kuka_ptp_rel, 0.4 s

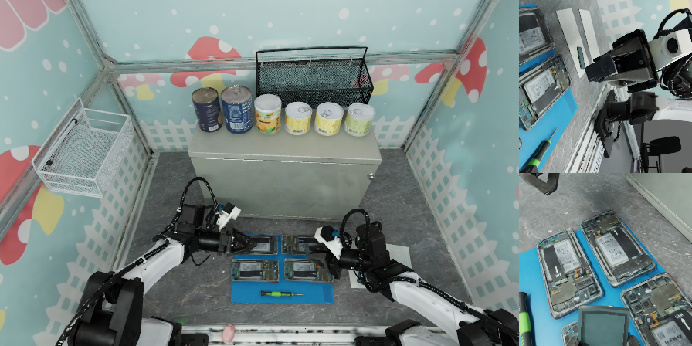R joints 21 67 21 11 -44 -16, 233 -94 118, 31 85 -42, 90 -40 -16, 26. L joints -13 81 39 -10 73 -22, 237 89 164, -3 -98 -22, -28 -20 94, 77. Camera -91 35 908, 62 3 -78, 2 -100 -3

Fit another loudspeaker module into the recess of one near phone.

R: PTP_REL {A1 7.31, A2 11.08, A3 -2.22, A4 26.48, A5 1.83, A6 7.43}
R: GRIP(22.2)
L: PTP_REL {A1 -1.53, A2 2.53, A3 -6.84, A4 28.24, A5 1.90, A6 -25.05}
L: GRIP(77.6)
